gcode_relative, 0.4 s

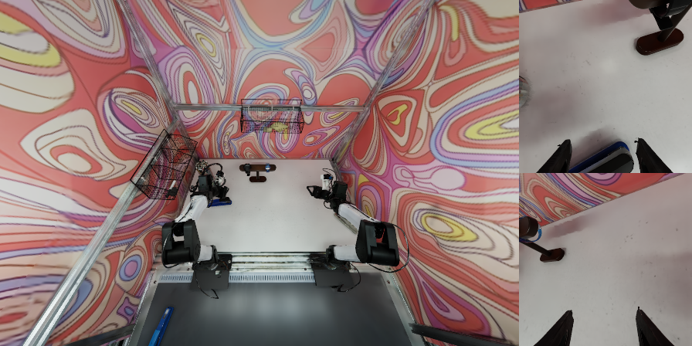R 379 -266 129, 75 43 -50, 17 -86 -48, 56. L 380 285 128, 65 -27 -71, -34 -94 4, 55. Camera -108 64 896, 62 0 -78, 0 -100 0

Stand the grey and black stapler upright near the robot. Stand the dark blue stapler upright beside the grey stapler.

T1 G91 G1 X-33.1 Y-38.9 Z-4.4 A-14.3 B8.3 C0.3 S55.5
T2 G91 G1 X-8.1 Y10.1 Z-5.2 A10.6 B7.3 C-10.4 S55.3
